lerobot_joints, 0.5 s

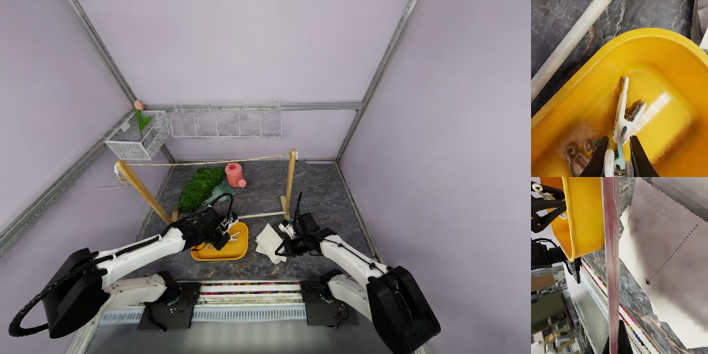R joints 21 67 24 -31 -52 19, 130 -114 73, -11 80 -59, 12 -58 -80, 2. L joints -41 74 38 -29 2 3, 204 114 56, 26 -30 -92, -70 -71 4, 18. Camera -49 -63 792, 64 0 -77, -1 -100 0
{"right_j1.pos": 20.8, "right_j2.pos": 66.6, "right_j3.pos": 24.1, "right_j4.pos": -30.5, "right_j5.pos": -52.1, "right_j6.pos": 18.9, "right_grip.pos": 2, "left_j1.pos": -40.9, "left_j2.pos": 74.5, "left_j3.pos": 37.6, "left_j4.pos": -29.5, "left_j5.pos": 1.9, "left_j6.pos": 2.6, "left_grip.pos": 19}

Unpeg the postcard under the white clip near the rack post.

{"right_j1.pos": 21.5, "right_j2.pos": 68.9, "right_j3.pos": 25.8, "right_j4.pos": -33.0, "right_j5.pos": -51.1, "right_j6.pos": 17.1, "right_grip.pos": 65, "left_j1.pos": -40.3, "left_j2.pos": 76.1, "left_j3.pos": 35.5, "left_j4.pos": -24.8, "left_j5.pos": 0.1, "left_j6.pos": 3.7, "left_grip.pos": 46}
